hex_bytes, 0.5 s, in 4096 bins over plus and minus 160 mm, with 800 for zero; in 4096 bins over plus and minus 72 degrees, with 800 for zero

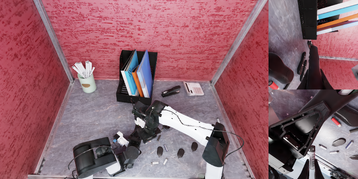R 70 757 296, -14 97 -19, 85 21 48, 9. L 31 801 366, 28 13 95, 4 -99 13, 20. Camera 910, 1 76 65, 100 -1 0

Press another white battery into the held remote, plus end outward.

9288D578D7B7816B3DFFF61D7DA6D97FF73D81FFFF
